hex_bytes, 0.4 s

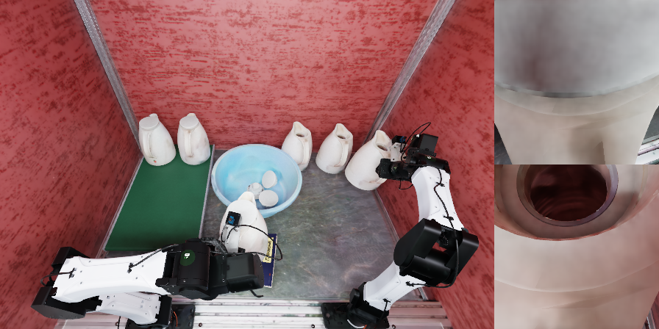R 518 623 549, 8 77 63, 99 2 -14, 24. L -14 603 236, 24 74 62, 96 -7 -29, 24. Camera 867, 2 74 67, 100 -3 0

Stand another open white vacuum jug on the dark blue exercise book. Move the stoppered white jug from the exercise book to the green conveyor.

69567A62E7A881D889FFF8835477D1861804788FFF
